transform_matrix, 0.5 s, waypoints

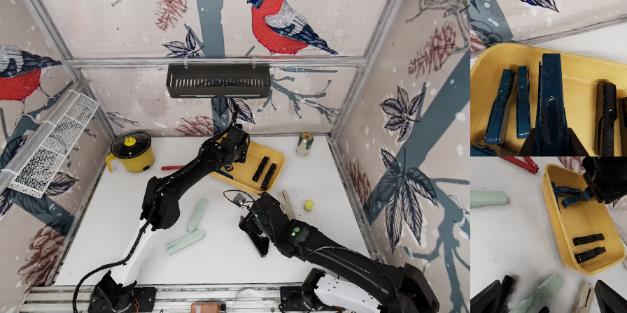R 251 -115 151, 74 32 -59, 64 -62 46, 89. L 526 -70 128, 69 -19 -70, -26 -96 1, 26. Camera -128 -54 869, 65 -1 -76, -1 -100 0
right matrix: 0.219 0.635 0.740 0.251 0.712 -0.623 0.324 -0.115 0.667 0.456 -0.589 0.151; gripper: 0.089
left matrix: 0.677 -0.263 0.688 0.526 -0.178 -0.965 -0.194 -0.070 0.714 0.008 -0.700 0.128; gripper: 0.026

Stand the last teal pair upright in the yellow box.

right matrix: 0.623 0.452 0.639 0.244 0.479 -0.866 0.145 -0.134 0.619 0.216 -0.755 0.129; gripper: 0.091
left matrix: 0.697 -0.200 0.689 0.540 -0.149 -0.980 -0.133 -0.068 0.702 -0.009 -0.713 0.085; gripper: 0.007
